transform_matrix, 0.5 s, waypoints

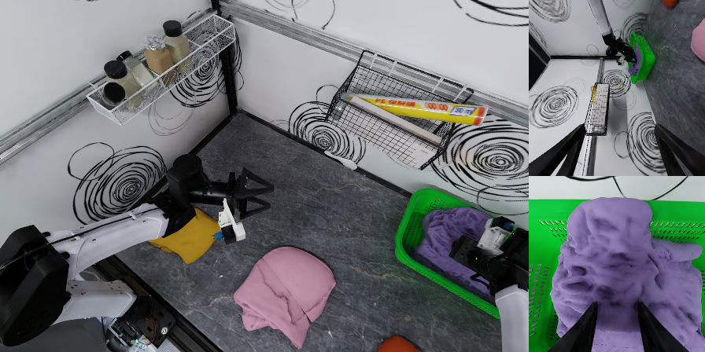R 617 -353 80, 60 1 -80, 1 -100 0, 53. L 368 149 251, 51 -86 -6, -4 5 -100, 92. Camera 148 5 766, 44 30 -85, 56 -83 0
right matrix: 0.799 0.012 0.602 0.617 0.011 -1.000 0.005 -0.353 0.602 0.002 -0.799 0.080; gripper: 0.053
left matrix: -0.861 -0.040 0.507 0.368 -0.508 0.050 -0.860 0.149 0.009 -0.998 -0.063 0.251; gripper: 0.092

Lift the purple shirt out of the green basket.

right matrix: 0.800 -0.002 0.600 0.616 -0.006 -1.000 0.005 -0.354 0.600 -0.008 -0.800 0.072; gripper: 0.040
left matrix: -0.862 -0.038 0.505 0.369 -0.506 0.051 -0.861 0.149 0.007 -0.998 -0.063 0.252; gripper: 0.093
